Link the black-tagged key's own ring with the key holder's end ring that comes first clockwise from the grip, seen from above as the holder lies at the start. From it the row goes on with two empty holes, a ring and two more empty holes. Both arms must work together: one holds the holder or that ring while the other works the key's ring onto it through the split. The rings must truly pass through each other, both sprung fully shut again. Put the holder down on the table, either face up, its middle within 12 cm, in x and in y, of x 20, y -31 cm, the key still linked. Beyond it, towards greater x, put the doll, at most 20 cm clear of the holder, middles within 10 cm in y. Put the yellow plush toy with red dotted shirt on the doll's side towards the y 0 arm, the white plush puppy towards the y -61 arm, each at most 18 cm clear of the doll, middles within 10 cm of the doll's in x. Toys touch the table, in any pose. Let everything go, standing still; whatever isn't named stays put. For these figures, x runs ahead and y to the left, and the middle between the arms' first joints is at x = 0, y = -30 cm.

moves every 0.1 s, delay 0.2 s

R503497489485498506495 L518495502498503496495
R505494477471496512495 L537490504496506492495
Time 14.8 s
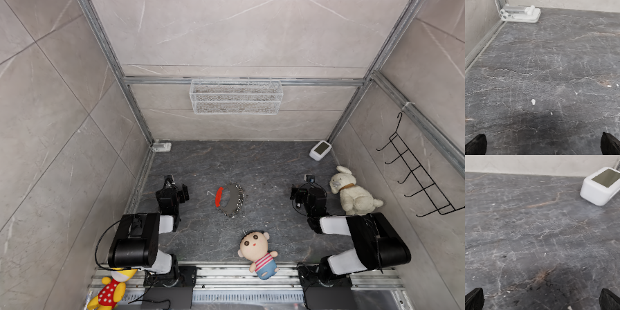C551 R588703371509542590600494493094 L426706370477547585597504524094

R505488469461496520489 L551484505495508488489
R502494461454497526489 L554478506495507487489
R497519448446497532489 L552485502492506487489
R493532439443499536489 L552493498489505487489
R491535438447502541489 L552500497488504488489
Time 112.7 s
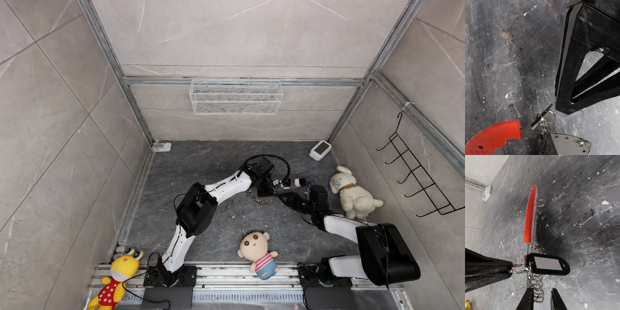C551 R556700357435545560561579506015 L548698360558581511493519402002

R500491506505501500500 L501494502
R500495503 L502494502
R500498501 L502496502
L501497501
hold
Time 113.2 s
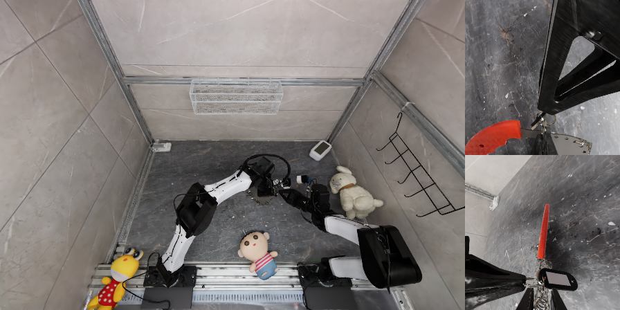C551 R557697359436541565561579511015 L549697360558581512493519402002

hold
hold
hold
hold
hold
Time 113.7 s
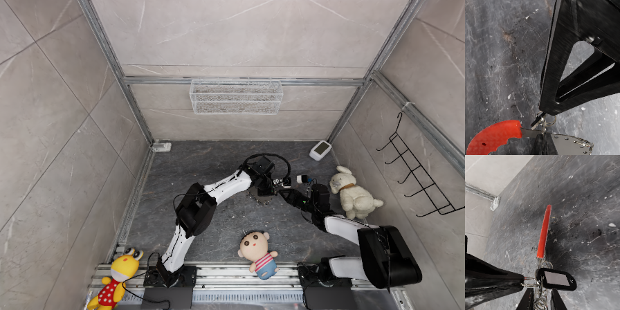C551 R557697359436541565561579511015 L549697360558580512493519402002

R499501498502506500500 L500501501497498499500
R499501497505512501500 L500502501493497499500
R498502496507517501500 L500502501489495499500
R501501498508521502500 L500502501487494499500
R504497503510524502500 L498509501485493500500
R506493506511526502500 L497518498482493502500
R507494507511528503500 L496524497481493503500
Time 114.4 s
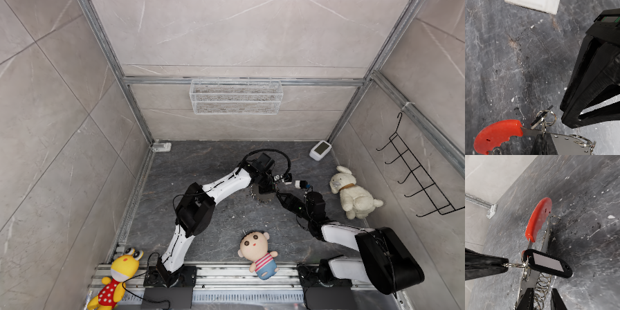C551 R553699356445537575563577508015 L550691361562578510498514401002

R509497506510528503500 L497527497480493503500
R511500505510529503500 L496527497480493503500
R513497505511529503500 L496525497480493503500
R514495505509523503500 L496524497484495503500
R515493504507517503500 L497524497488497503500
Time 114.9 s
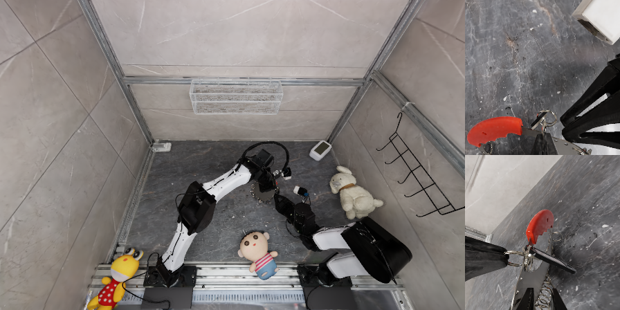C551 R551699356467528590565576500015 L550691362562578503506499400002

R514494503504511503500 L497524496491498504500
R510500501501507501500 L498523497492499504500
R507505499499504500500 L498524498493499504500
R505506498499503500500 L498523499493499504500
R504506498 L497522498494499504500
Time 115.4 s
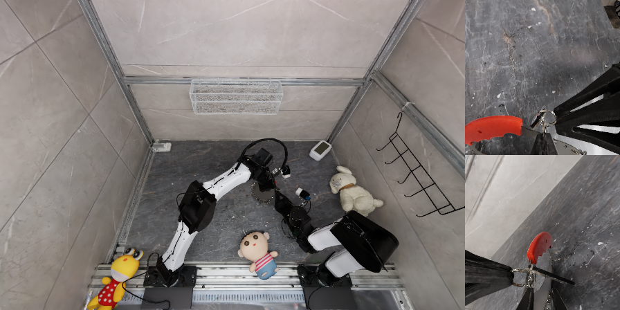C551 R554696358478521595562578497015 L550691361562578500508493401002

R502505498 L496515499496499503500
R500503499 L497505501
R499502499 L499499501
R499502499
hold
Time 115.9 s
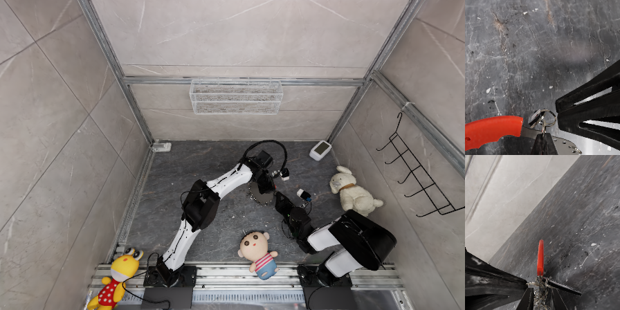C551 R555697358480521596562578495015 L549697361560580496509488401002

hold
hold
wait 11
R499501502
R498502503
R498502505
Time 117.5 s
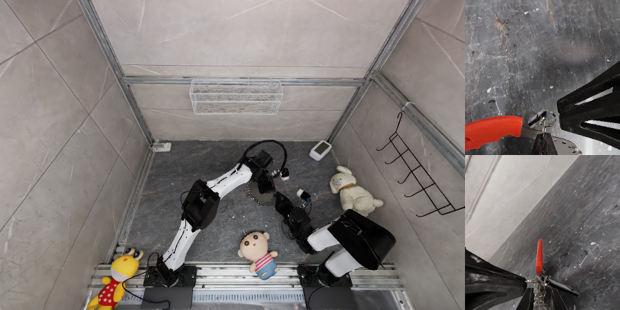C551 R555698357480522596562578495015 L549697361560580496509488401002

R497499506
R497495507
R497493507
R498492506502500502500
R498493505
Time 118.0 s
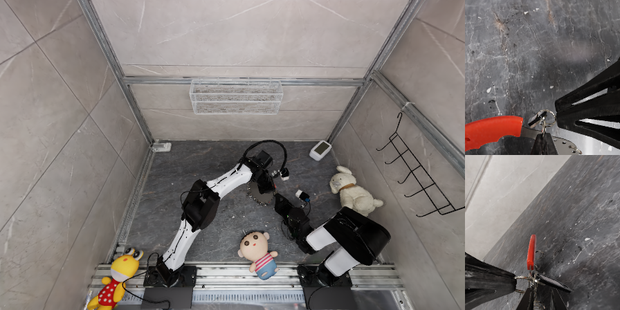C551 R554700357480524595563577494015 L549697361560580496509488401002

R498493505
R498493505
R499494504
R500496503
R501498501
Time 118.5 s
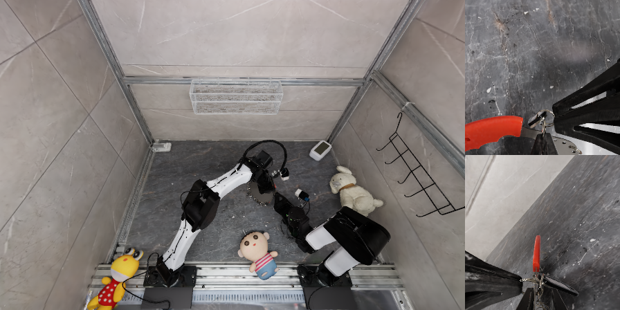C551 R553699358479522595563578495015 L549697361560580496509488401002

R501498501
R501498501
R501498501
hold
hold
hold
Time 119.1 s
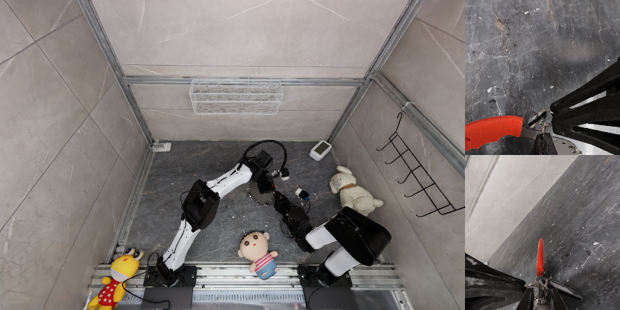C551 R554698359480522596562578496015 L549697361560580496509488401002

hold
hold
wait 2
R500500500501500500495
R501501500501500500495
R501500500501500500493
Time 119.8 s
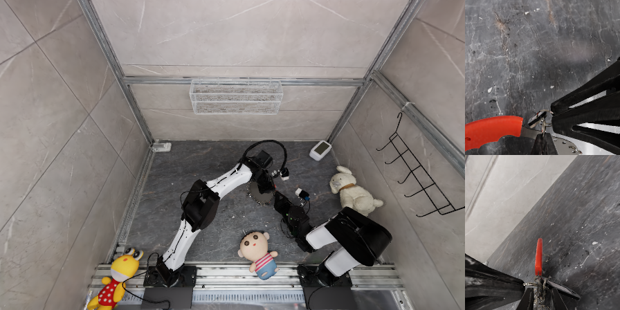C551 R554698359480522595562578495012 L549697361560580496510488401002

R501501500500500500495
R500502499500500500495
R500502499
R500502499
hold
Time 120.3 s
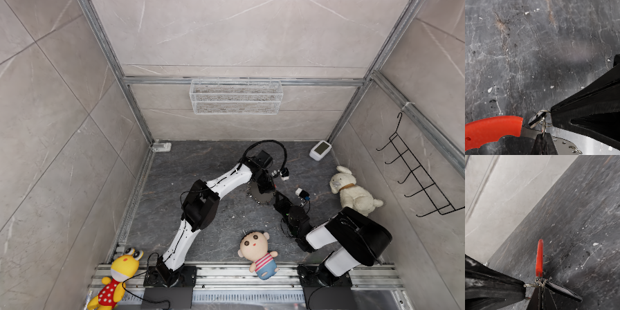C551 R554698359480522596562578495003 L549697361560580496510488401002

R500502499500500499505
R500502499
hold
hold
hold
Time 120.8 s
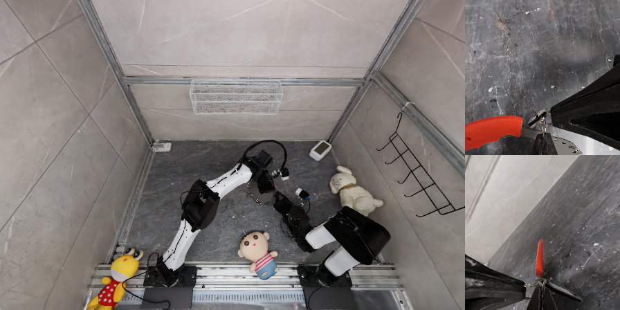C551 R554698359480521596562578496003 L549697361559580496510488401002

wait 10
R502503499497498500500 L497502503503502500500
R503505499495496499500 L495503507506504501500
R502506498492493499500 L496502511509505501500
R502507498491492499500 L496498516513506500500
R501509497486487499500 L497497517516510500500
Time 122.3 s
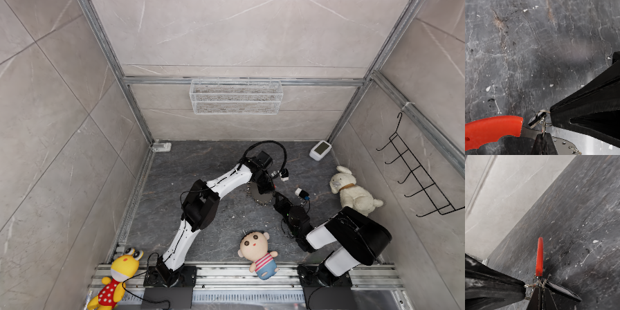C551 R554699359476524594563578496003 L548698360559580496507489401002

R499511496481482499500 L497497518520514500500
R498512495477478500500 L498496519522517500500
R496515492475475500500 L498496518523519500500
R494516489474474500500 L498496517523519500500
R493516486473473501500 L499495517524520500500
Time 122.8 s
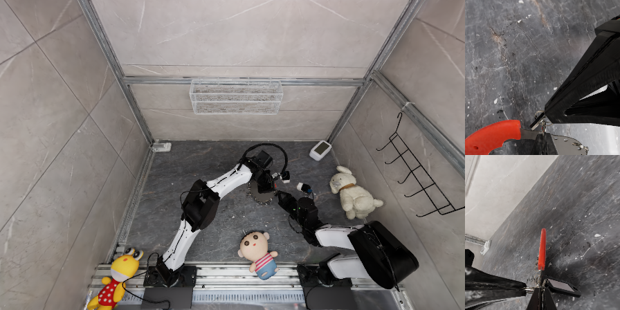C551 R555698360457538582561579496003 L550697362561579497488506401002

R493516484472473501500 L501493516524521500500
R494515481472473502500 L503492515524521499500
R494515480472473502500 L504491515523521499500
R494515478472473502500 L505492515523521498500
R495514478472474502500 L507491514523522497500
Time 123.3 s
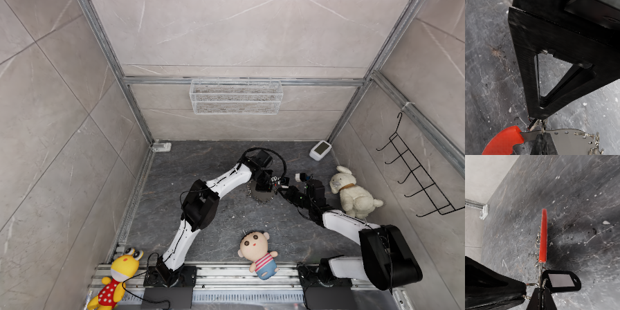C551 R555697363438551559562579496003 L549696362561579498466524409002

R497515477471475501500 L510491511523523496500
R499514477471476500500 L512490509523524496500
R500513477472476499500 L514489508523524495500
R501512476473476499500 L515487508522524494500
R502512477473476498500 L517487506522525494500
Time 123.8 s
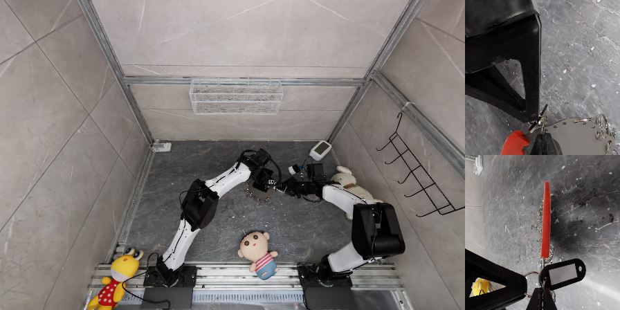C551 R553697365423560522561579499003 L548696364560580500445541427002

R504511475478483498500 L518487506518521494500
R504510474483490497500 L518486505514516493500
R505508475488495497500 L518484504510511492500
R504508479488498496500 L518484507509508492500
R504507483489499496500 L517484511508505492500
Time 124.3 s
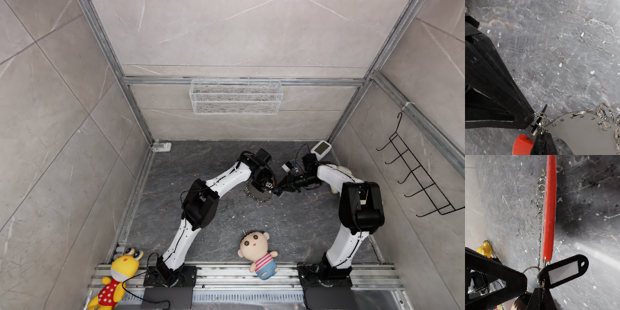C551 R553698364420560502560580500003 L548697363559581498434546441002

R504507485490500496500 L516483512508504492500
R504507486490500497500 L515484513507503492500
R502508486491500497500 L514485511507502492500
R501508486491499497500 L513486510506501493500
R499508485491499497500 L511486509506500493500
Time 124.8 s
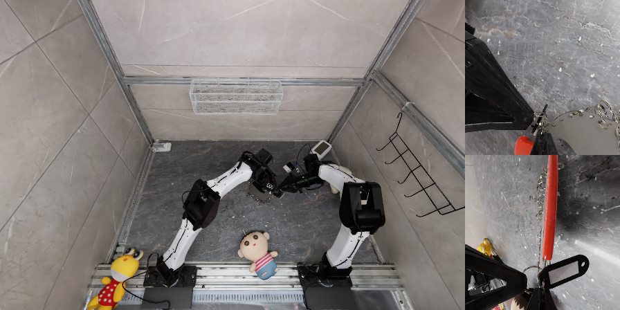C551 R555697363420561502561580499003 L549696363560580496432548445002

R499509485490499497500 L511486510505500493500
R499509485490499497500 L510487509505500494500
R499509484490499497500 L510488508505500494500
R498510483490499497500 L509488507504500494500
R497511482490499497500 L507489506504500495500
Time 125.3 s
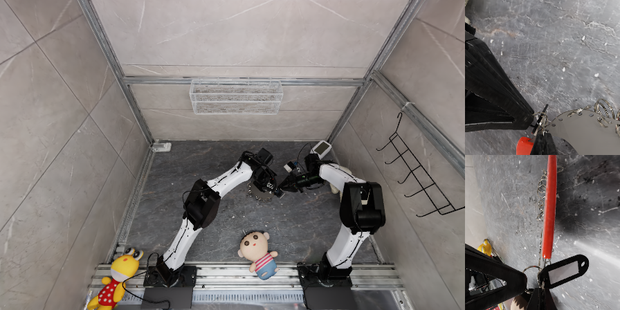C551 R555697364421561503561580499003 L550696364561580497432550446002

R496511482490498497500 L507490505503500495500
R496511482489498497500 L507491505503500496500
R496511482489499497500 L506491505503500496500
R496511481489498497500 L506491504503500496500
R496511481489498497500 L505491504502500496500
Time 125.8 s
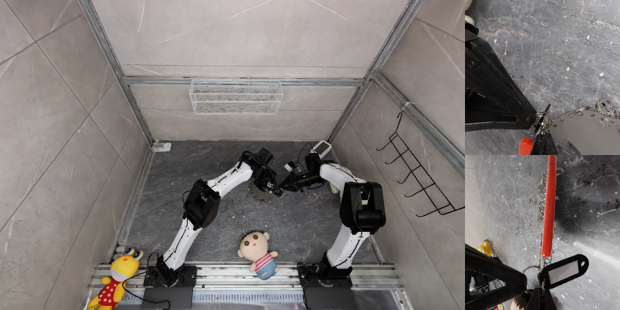C551 R556696365421561503561579500003 L550695364561579498433551447002

R496512481489499497500 L505491504502500496500
R496512481489499497500 L505492504502500496500
R497509486492499498500 L504494502501499497500
R498506490494499499500 L502496500499498499500
R499503494497500499500 L500499499498497500500
R499501498499500500500 L498501498496495501500
R499501497 L497502498496495501500
R498502496 L496502498496496502500
R497503495498499499514 L495503497496496502500
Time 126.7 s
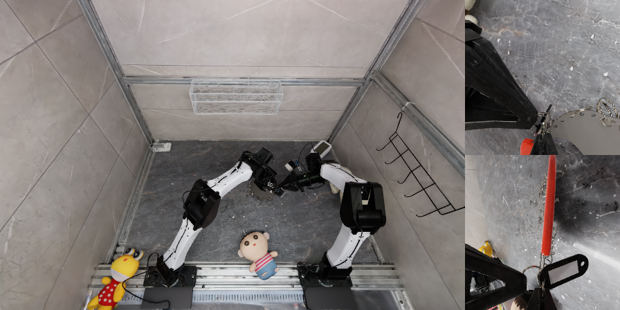C551 R556696365420560504560580500003 L551695365563578500434553446002

R497503495498499499513 L495503496495497502500
R496502495498499499508 L493506494495497504500
R493499494 L490511489492497506500
R492498494498498502500 L488517484490497508500
R494496497499499503500 L481527480488497513500
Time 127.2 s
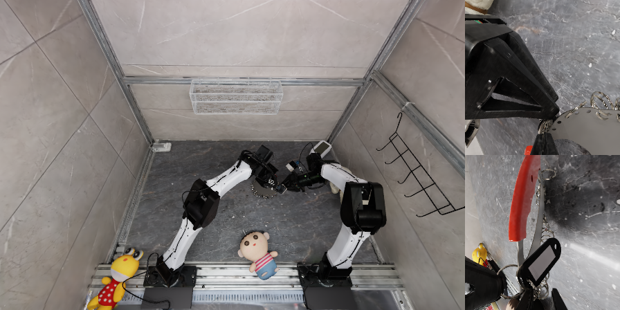C551 R557698365423563504563577499015 L555689370570571505440562450002

R500493501 L478531479487498515500
R503491502501500503500 L477532479488498515500
R505489502508509503500 L477531480485496515500
R506487503515518502500 L478528482483493515500
R505484504521526502500 L481522487483492513500
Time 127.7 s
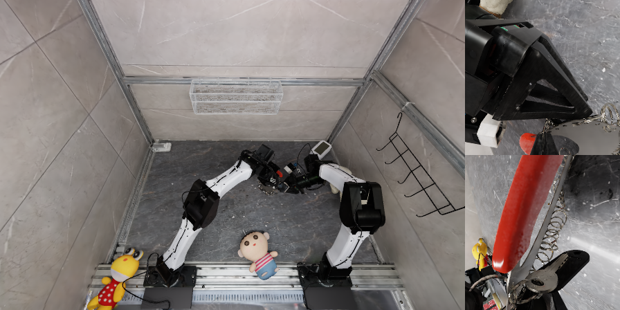C551 R556699362423563500563577497015 L555689368569572504440560447002

R505476516528531501500 L483518492484490511500
R505475528531534499500 L484516496484489510500
R505477531531535499500 L485516498484489510500
R505475533525527500500 L486518498487492510500
R507472534520519501500 L486521498489494510500
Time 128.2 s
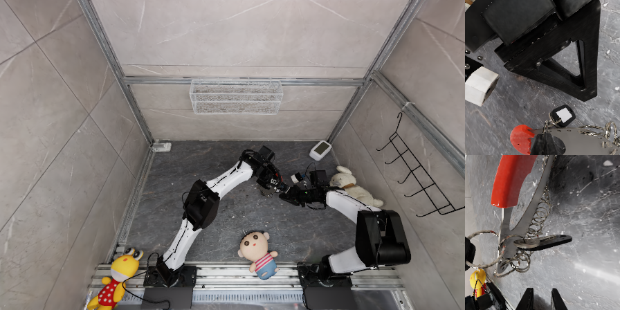C551 R556701354430562534563577491015 L554689365566575501444551435002

R508470534516513502500 L486528497490496510500
R506475525513508501500 L485529497491497510500
R505478518511506501500 L486529497492498510500
R504480515510504501500 L486529497492499510500
R503482512509503500500 L487527496492499509500
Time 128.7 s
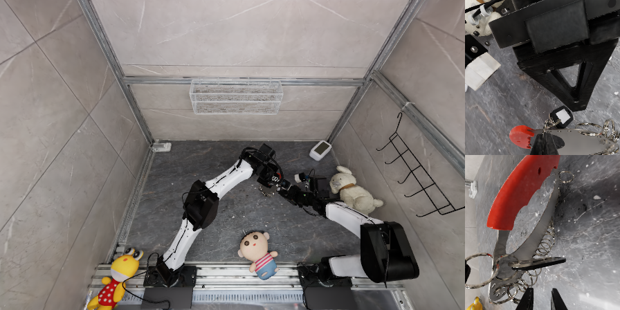C551 R557699359436558550562578491015 L554688365566575501446549431002

R503488508506502500500 L488520496494499508500
R502493505503501500500 L490510497496499505500
R501497503 L493501499499500503500
L496498501
L498497501
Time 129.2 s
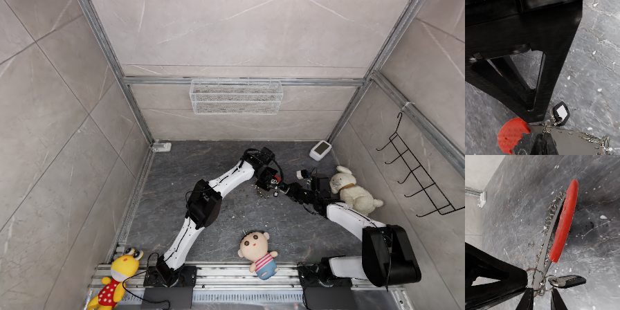C551 R558695362437554556562578495015 L551695364560580496443539428002

L500498501
hold
hold
hold
hold
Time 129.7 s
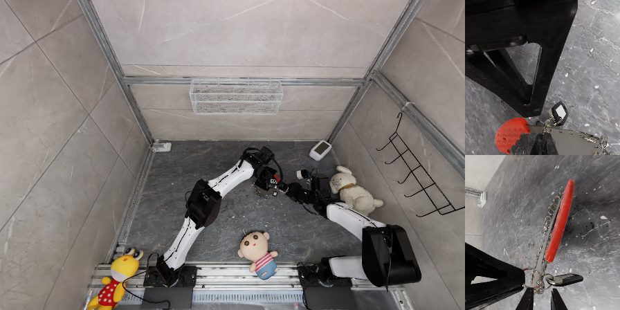C551 R558695362437554556562578495015 L550695364559580496443539428002

hold
R500502499
R500502499
R500502498
R500502498
R500502499
R500502499
R500502499
R512496493
R524490488
R537483486500499499535 L489487497498491499500
R542477486501497499535 L477475494496483500500
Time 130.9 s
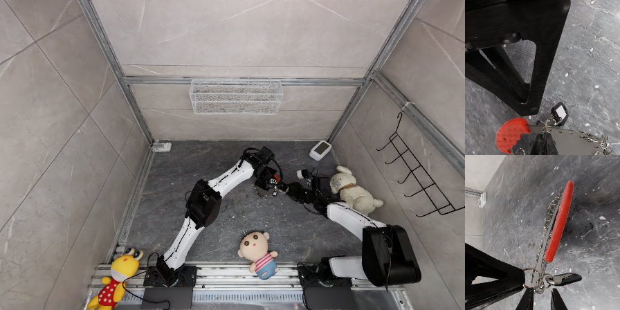C551 R561694362438555556562578492015 L551695364559580496443539428002

R548476487501494497519 L465464491494476500500
R553479485500492496500 L462451493495471498500
R539485466502486485540 L456454491495469496500
R522493448502479474540 L451465487494468496500
R500502432502473465525 L446478482493469497500
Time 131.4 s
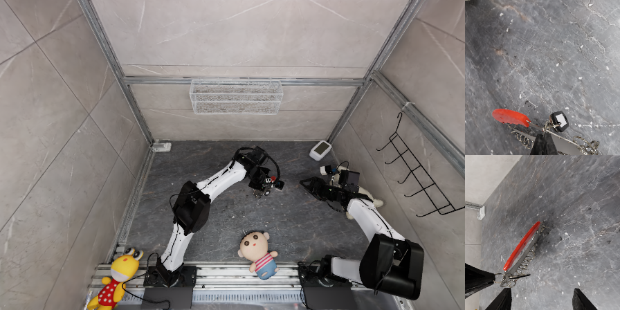C551 R586682361444556561567574494069 L539685360559581506461535415002

R493503429503471459505 L445485481493470497500
R494505431503470456500 L445488479494470496500
R496509433501470455500 L445488478495470496500
R500512434498470455500 L474498481497474496500
R504512435497470455500 L503508486498478496500
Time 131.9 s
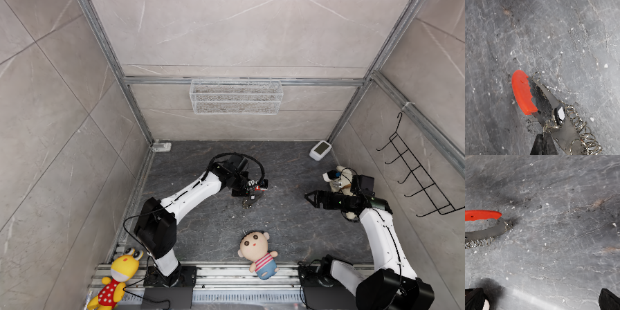C551 R584679339457575551590535526093 L515680350555582519494526404002

R507512453496479468500 L529520495499485496500
R509511470495488480500 L541528497499490497500
R510510485495496489500 L542532504500492498500
R506507491496498494500 L539536506500493498500
R504506494497499496500 L535537506501494499500
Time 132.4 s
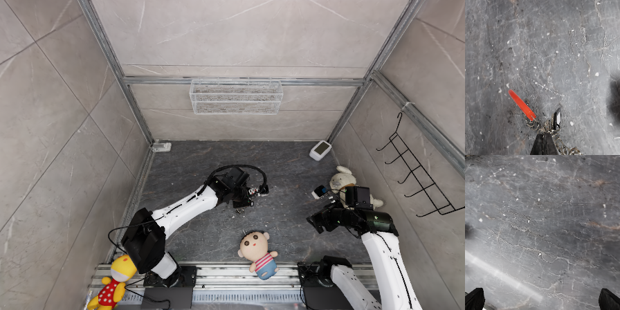C551 R584680325475587543587501549093 L523685344553581525508524403002

R502505495497499498500 L533538505501495498500
R501504496 L531540503501495499500
R501503497 L530542502501496499500
R500502498 L520539501501496499500
L510535502502496498500
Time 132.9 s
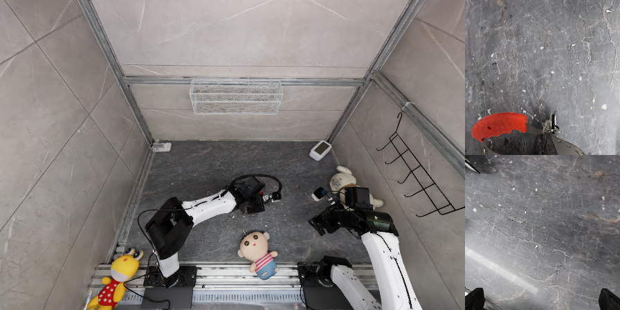C551 R585681323477588541586499550093 L536700344552581526510524403002

L500529503502496498500
L495526502501497499500
L490527501
L487526500
L485526501
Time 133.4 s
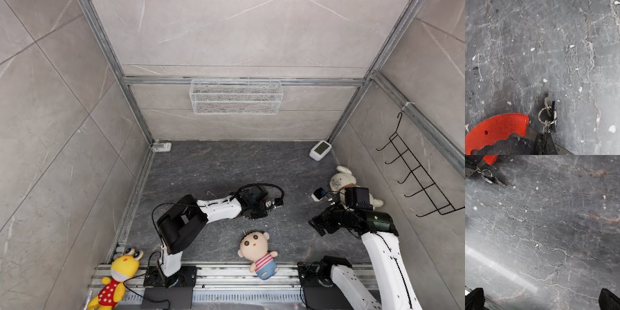C551 R585681323477589540586499551093 L538710344554580527511525404002

L484526502
L489519502
L494514500
L498509499
L498509498
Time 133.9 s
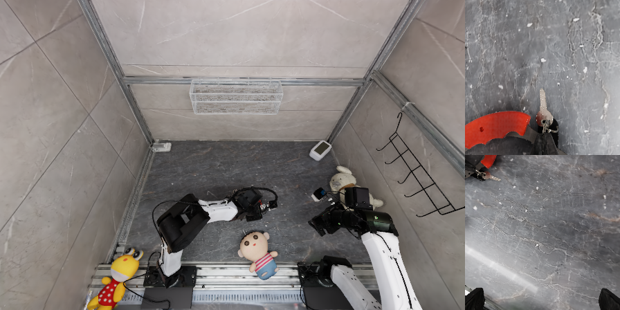C551 R585681323477589540586500551093 L533715344552580529513525404002

L497509498
L497510497
L497509497
L498507498
L498504499
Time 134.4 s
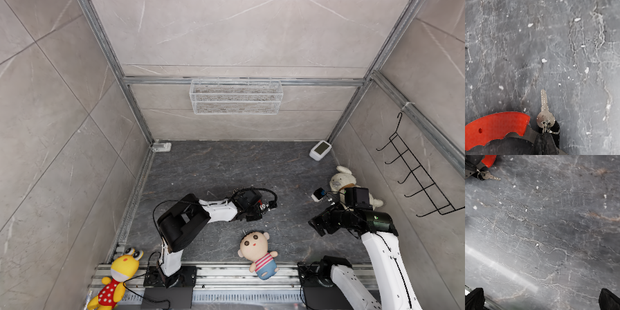C551 R585681323477589540586500550093 L533717344553580529513526404002

L498503499
L498503498
L498503498
L498503498
L498503498
L498503498
L498503498
L498503498
L498503498
L498503498
L498503498
L498503499
L498503499
L498503499
L498503499
L498503499
L498503499
L498502499
L498502499
L498503498
L498502499
L498502499
L500500493496506500500
L501497487492511500500
L504495481489516499500
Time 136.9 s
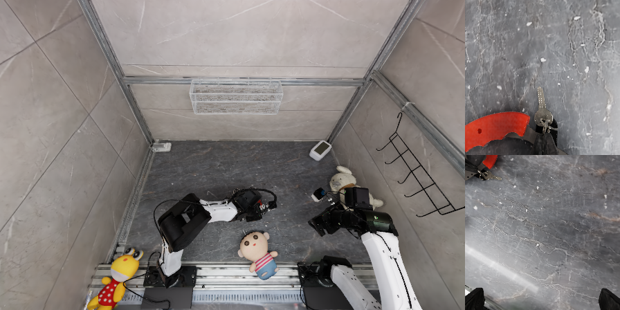C551 R585681323477589540586500551093 L533717344554579528513525404002

L506494477487520499500
L508495475487521498500
L508496477488519498500
L508496479490517498500
L507495485493512498500
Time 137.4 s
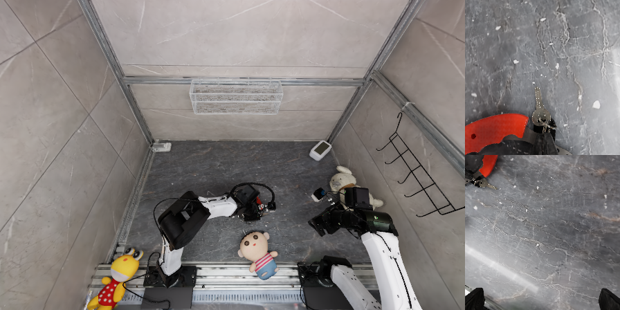C551 R585681323477589540586500551093 L534717339557582506495511401002

L506496487494511498500
L506497489495510498500
L506497489494511498500
L506498489494511498500
L505498491496509499500
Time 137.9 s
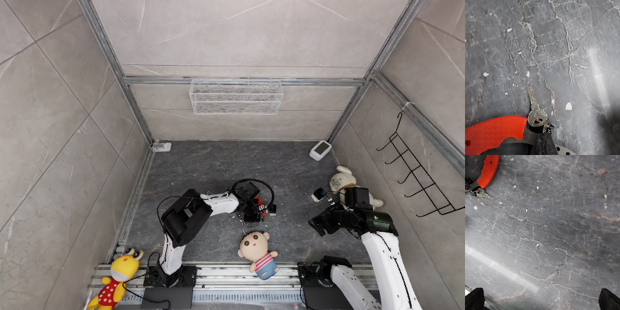C551 R585681323477589540586500551093 L535717334559580490481502402002

L504498492498506499500
L504497494499504500500
L503498496
L503497498
L503497498
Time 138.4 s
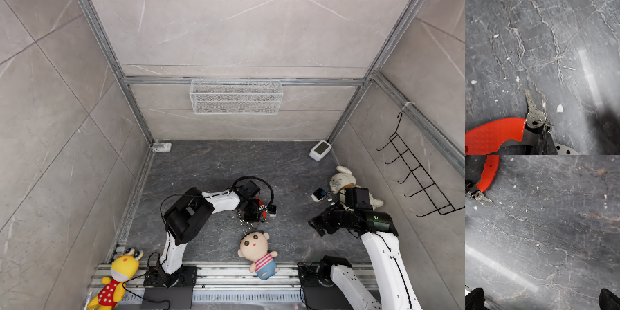C551 R585681323477589540586500551093 L535717333559580485477499403002

L503497499
L503497500
L503497500
L504497501
L504497501
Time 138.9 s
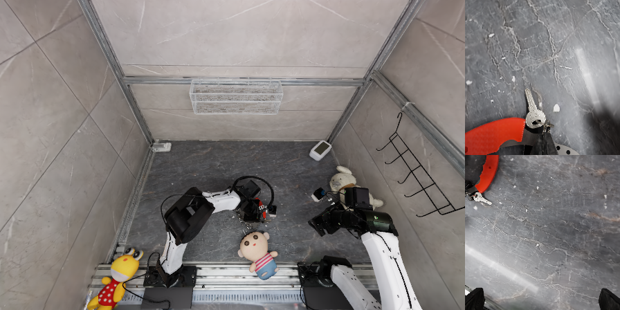C551 R585681323477589540586500551093 L535717333558580484476498403002

L504497501
L503497502
L503497503
L502497503
L502498503
